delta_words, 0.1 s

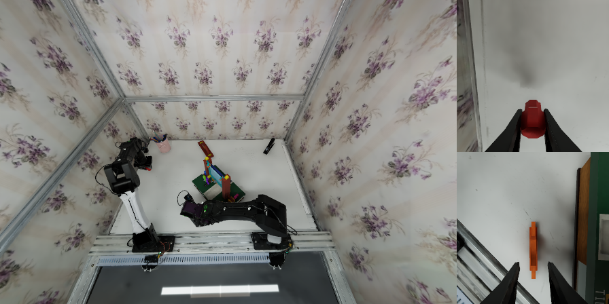R -160 807 253, -33 89 32, 70 0 71, 36. L -550 832 562, -3 100 7, 97 1 23, 26. Camera 883, 0 76 65, 100 0 0

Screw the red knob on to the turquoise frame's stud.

R right 0 tipaway 0 open 1 L up 14 away 3 tipaway 2 tipleft 1 close 26
